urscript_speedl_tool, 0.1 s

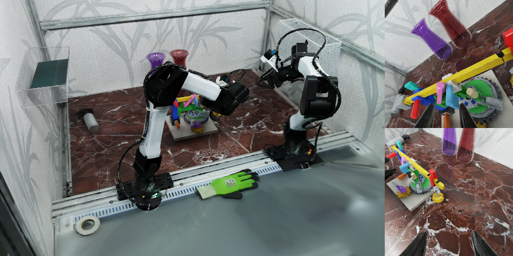R 293 640 1198, -76 50 42, 48 0 88, 52. L 48 688 1140, -44 28 86, 76 62 19, 29. Camera 861, 0 60 80, 100 0 0

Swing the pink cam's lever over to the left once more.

speedl(in_tool([0.000, 0.000, 0.000, 0.00, 0.00, 0.00]), a=5) # right
rq_move(114) # right
speedl(in_tool([0.000, 0.000, 0.005, 0.00, 0.00, 0.00]), a=5) # left
rq_move(175) # left
